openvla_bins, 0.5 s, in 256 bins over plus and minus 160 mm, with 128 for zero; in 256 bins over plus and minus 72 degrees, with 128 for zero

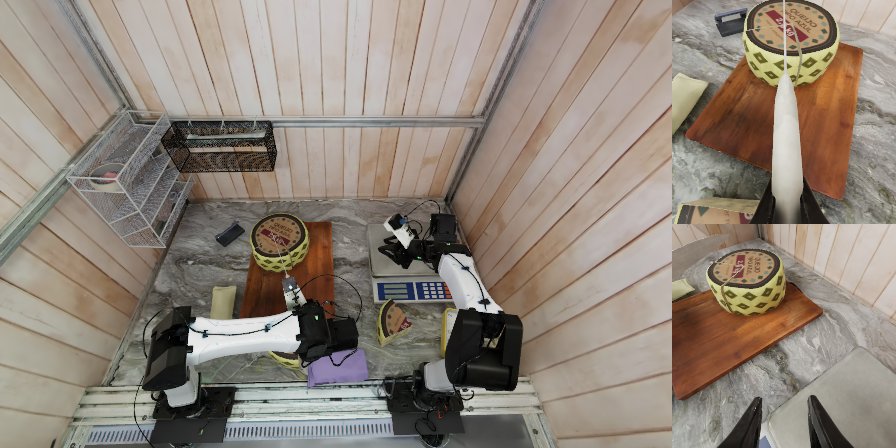R 148 65 843, -72 -5 69, 56 -63 53, 31. L -104 214 751, -28 -22 93, 92 -33 20, 15. Camera 890, 0 -63 -77

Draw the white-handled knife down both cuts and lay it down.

128 128 128 128 128 128 80 84 131 118 134 135 146 0
